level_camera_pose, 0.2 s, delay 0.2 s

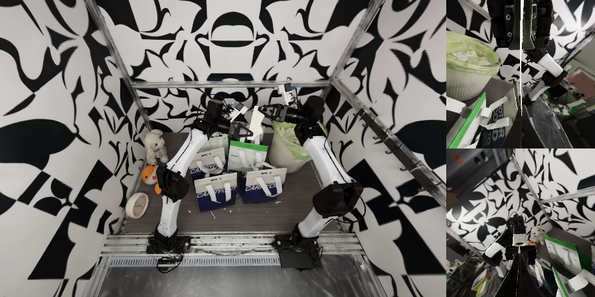R 162 400 532, -97 -6 23, 15 59 79, 0. L 123 488 476, 96 11 -26, -15 -58 -80, 0. Camera 893, 1 78 63, 100 -1 0
R540600383403494523515559579000 L531622369596511474485442420000

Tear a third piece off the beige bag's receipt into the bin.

R542596385408480533516558580000 L527631363596511474485442420000
